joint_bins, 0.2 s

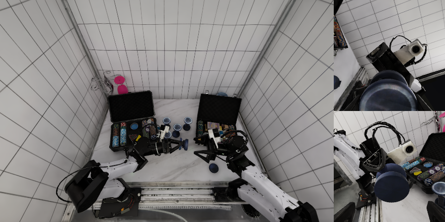R joints 19 47 20 28 -62 21, 175 -87 262, 16 99 -1, 93 -15 -34, 92. L joints -41 72 23 56 41 -77, 187 -6 256, 14 -99 10, -31 5 95, 61. Camera -122 66 892, 64 -1 -77, -1 -100 0

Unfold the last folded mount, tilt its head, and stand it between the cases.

128 128 128 128 128 128 255 128 128 128 128 128 128 54
